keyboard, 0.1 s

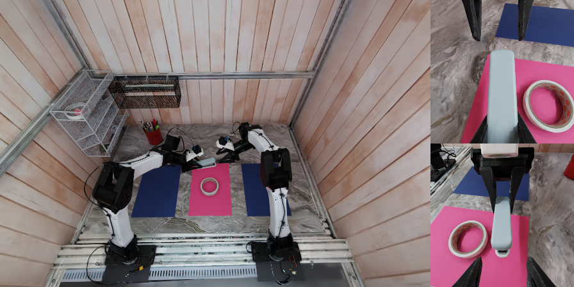R 14 763 542, -84 51 -17, -18 2 98, 53. L -92 791 518, 79 59 14, 19 -2 -98, 28. Camera 890, -1 77 64, 100 1 0

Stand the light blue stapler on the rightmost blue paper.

R> a5 f3 s1 L> x28
